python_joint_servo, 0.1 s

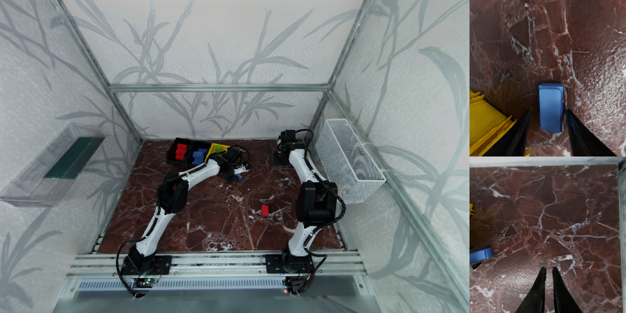R joints 0 104 88 -47 1 -1, 447 -310 147, 45 -1 -89, 0 -100 1, 8. L joints -40 141 120 -45 -1 36, 434 -67 28, 30 -25 -92, -94 -26 -23, 52. Camera -119 -69 881, 63 -1 -77, -1 -100 0
right.servo_j([0.004, 1.816, 1.542, -0.823, 0.010, -0.010])
right.gripper.move(0.008)
left.servo_j([-0.702, 2.453, 2.093, -0.793, -0.010, 0.629])
left.gripper.move(0.052)

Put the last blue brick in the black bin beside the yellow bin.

right.gripper.move(0.007)
left.servo_j([-0.701, 2.462, 2.101, -0.801, -0.004, 0.628])
